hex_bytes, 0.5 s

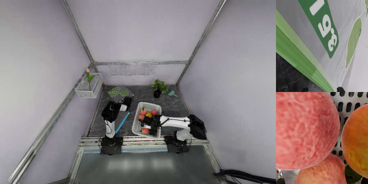R 148 827 209, 1 100 1, 17 -1 98, 91. L -143 852 566, -19 58 79, -12 -81 57, 30. Camera 884, 0 77 64, 100 0 0

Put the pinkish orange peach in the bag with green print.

7FD7FF807800800800000825857878800800800ABD
